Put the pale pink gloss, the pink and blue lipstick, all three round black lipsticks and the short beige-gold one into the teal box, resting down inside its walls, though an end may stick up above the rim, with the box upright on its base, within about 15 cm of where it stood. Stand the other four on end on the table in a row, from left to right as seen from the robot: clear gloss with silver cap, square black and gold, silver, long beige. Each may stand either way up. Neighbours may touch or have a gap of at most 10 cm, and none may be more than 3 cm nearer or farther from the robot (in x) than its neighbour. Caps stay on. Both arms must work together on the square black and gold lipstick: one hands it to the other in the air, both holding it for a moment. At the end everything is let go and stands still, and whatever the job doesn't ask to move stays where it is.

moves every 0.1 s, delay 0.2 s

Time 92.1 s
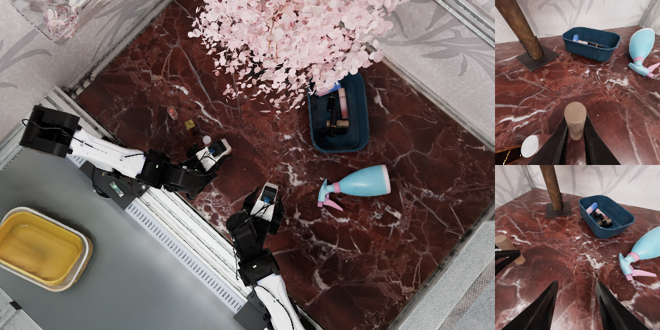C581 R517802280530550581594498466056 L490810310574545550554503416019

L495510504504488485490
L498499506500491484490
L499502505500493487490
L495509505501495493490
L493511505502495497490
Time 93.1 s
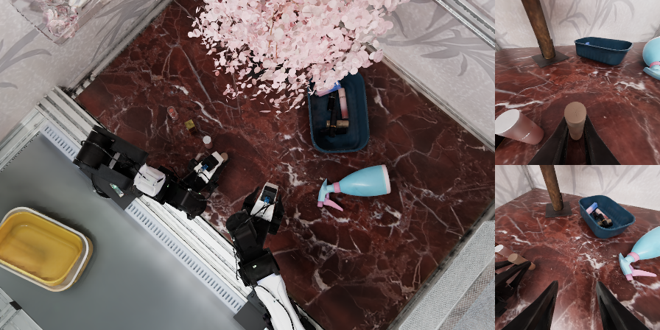C581 R517802280530550581594498466056 L489821309571529564566504425019

L493501505502496498490
L493501505503496498490
L494501504502497498490
L496501503
L498500502
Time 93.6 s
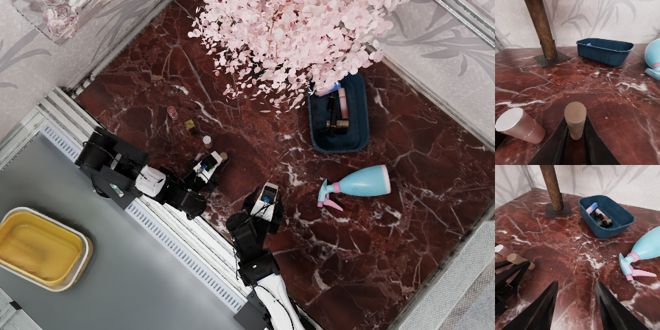C581 R517802280530550581594498466056 L488821310570528565567504426019

hold
hold
hold
L500501500500500500538
L500501500500501500538
L500501500500501500529
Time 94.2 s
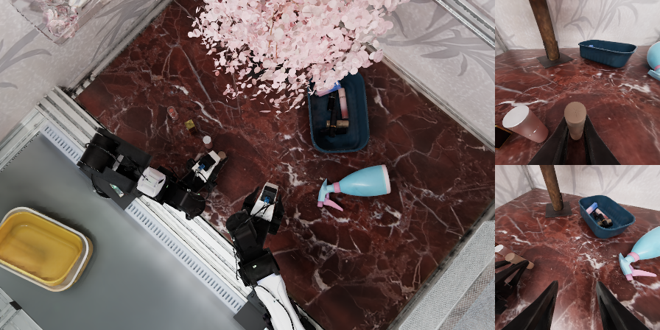C581 R517802280530550581594498466056 L487821310570526567568504427019

hold
hold
hold
L500501499501500502500
L500502500
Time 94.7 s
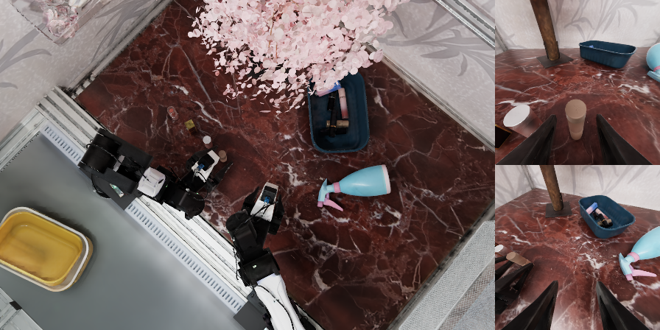C581 R517802280530550581594498466056 L487821311570526567568502427056

L494503502503499506500
L489504505505498509500
L485493504505498508500
L482481502504497505500
L481468497502496500500
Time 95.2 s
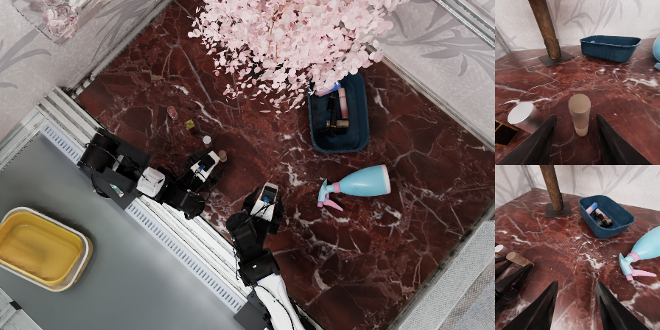C581 R517802280530550581594498466056 L485822311568528568568511427056

L478463495501495499500
L481465490500496497500
L483468488499498496500
L487479490
L491486493501499498500
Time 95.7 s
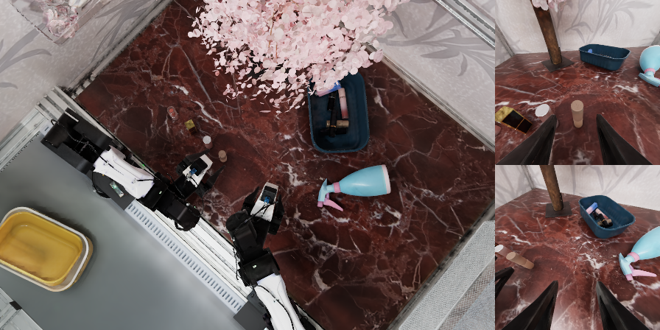C581 R517802280530550581594498466056 L482810305569528566568505427056

L494491499
L495494503503499499500
L497494503503499499500
L498494502
L498494502
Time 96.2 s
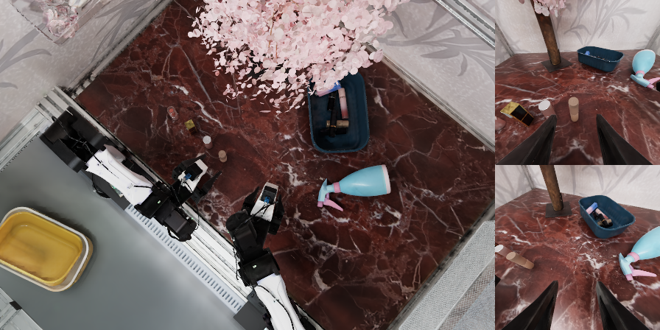C581 R517802280530550581594498466056 L480807302570528565568503426056

L498494502
L499494502
L499495501
L500496500
L501497499
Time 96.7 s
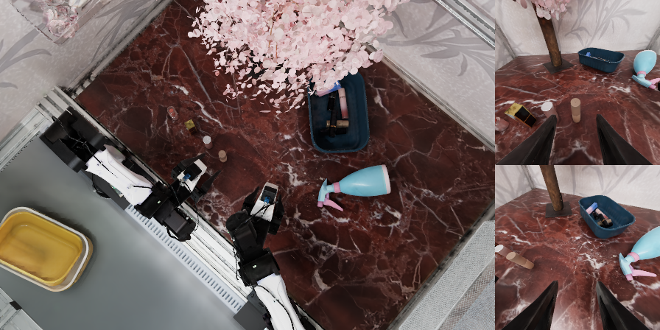C581 R517802280530550581594498466056 L479806302570527566568505427056

L501498499
hold
hold
hold
hold
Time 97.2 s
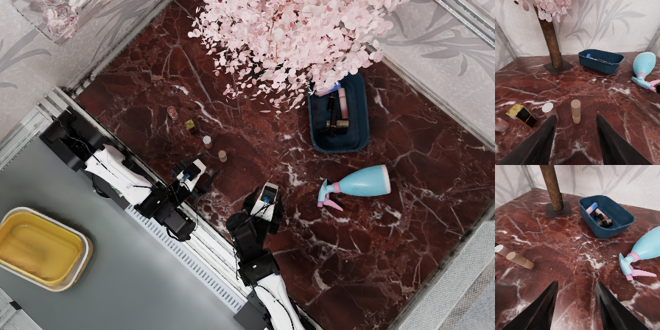C581 R517802280530550581594498466056 L479805303570526567568504427056

hold
hold
hold
hold
hold
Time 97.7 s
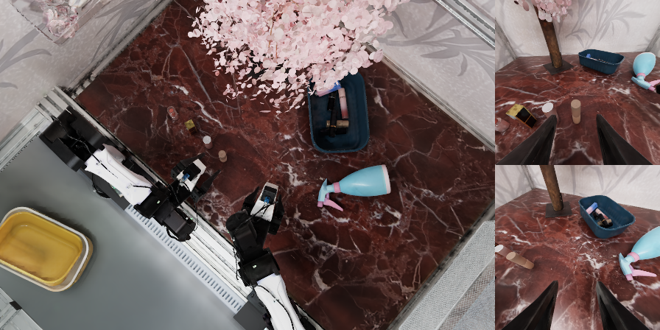C581 R517802280530550581594498466056 L479805303570526567568504427056

hold
hold
hold
hold
hold
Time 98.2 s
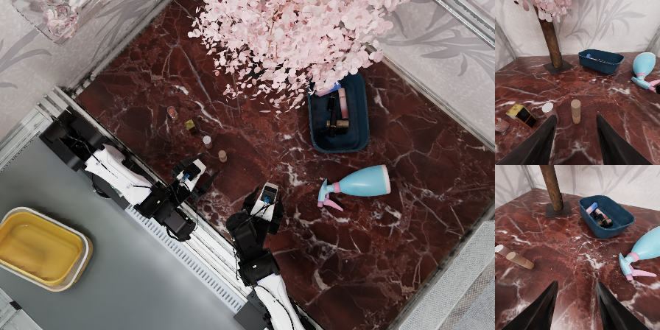C581 R517802280530550581594498466056 L479805303570526567568504427056

done
